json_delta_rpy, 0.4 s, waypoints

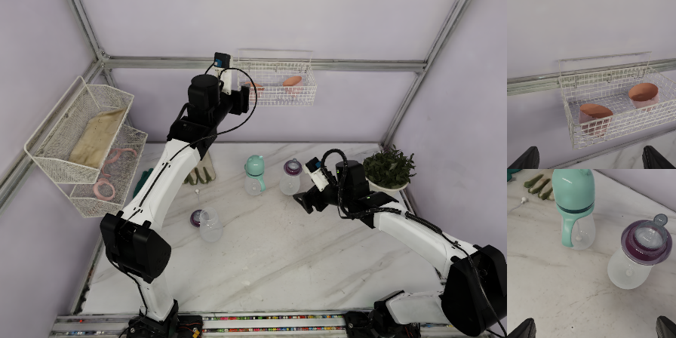R 354 -112 183, 61 52 -59, 67 -74 4, 90. L 510 111 456, 94 -33 -9, -33 -94 2, 76. Camera -143 82 870, 65 -3 -76, -2 -100 2

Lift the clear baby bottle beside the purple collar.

{"right": {"position": {"x": -44.8, "y": 69.4, "z": -36.7}, "rotation": {"roll": 4.5, "pitch": -21.1, "yaw": 19.0}, "grip": 0.97}, "left": {"position": {"x": -100.5, "y": 44.0, "z": -122.4}, "rotation": {"roll": 10.5, "pitch": 23.3, "yaw": -2.0}, "grip": 0.76}}
